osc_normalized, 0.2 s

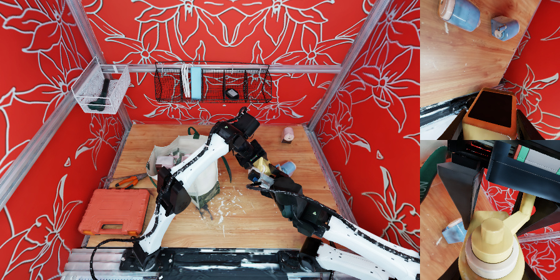R 262 -154 241, 94 13 -32, 34 -50 80, 48. L 299 -132 242, -3 -65 -76, 34 -72 61, 54. Camera -135 67 880, 65 0 -76, 0 -100 0

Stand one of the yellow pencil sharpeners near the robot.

[0.000, -0.005, -0.002, -0.010, -0.004, -0.004, 0.90, 0.000, 0.000, 0.000, -0.005, 0.004, 0.000, -0.59]
